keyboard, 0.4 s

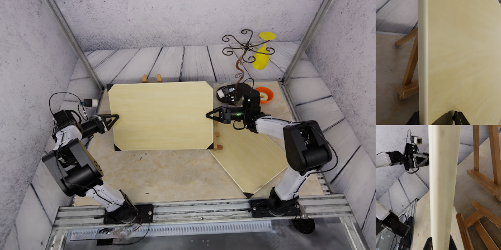R 76 680 506, -99 11 4, 10 68 72, 10. L -342 688 508, 70 23 67, 67 -54 -52, 29. Camera 891, -2 83 55, 100 2 0

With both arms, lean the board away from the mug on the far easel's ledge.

R> a16 r9 w43 i4 x10 L> a15 r8 w41 i4 q1 x5
